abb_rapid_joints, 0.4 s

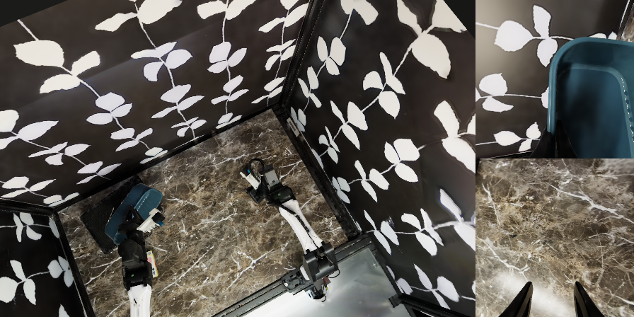R joints -4 98 76 -42 -21 -15, 418 -273 134, 45 32 -83, 31 -93 -19, 41. L joints -16 102 80 9 -4 78, 544 161 272, 95 -20 -25, -29 -15 -95, 7. Camera 266 -115 1415, 22 -13 -97, -49 -87 1
T_ROB_R: MoveAbsJ [-3.6,97.9,76.0,-41.8,-20.6,-15.2], vmax, fine, tool0;
T_ROB_R: g_MoveTo 41.4;
T_ROB_L: MoveAbsJ [-16.1,102.3,79.6,9.3,-4.3,77.5], vmax, fine, tool0;
T_ROB_L: g_MoveTo 7.1;

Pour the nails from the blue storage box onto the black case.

T_ROB_R: g_MoveTo 41.7;
T_ROB_L: MoveAbsJ [-19.9,103.7,91.6,-17.4,-4.6,59.9], vmax, fine, tool0;
T_ROB_L: g_MoveTo 0.0;
